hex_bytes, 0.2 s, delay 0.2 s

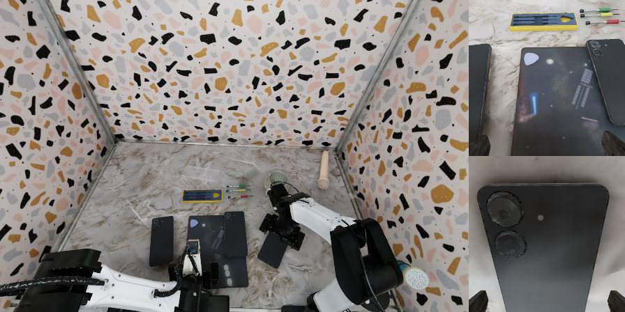R 184 802 335, 0 100 1, 87 1 -50, 100. L -98 744 242, -3 53 85, 100 -1 4, 94. Camera 831, 2 74 68, 100 -3 0

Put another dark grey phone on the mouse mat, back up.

8077FC7FC8008008000CA80080080080080080018F
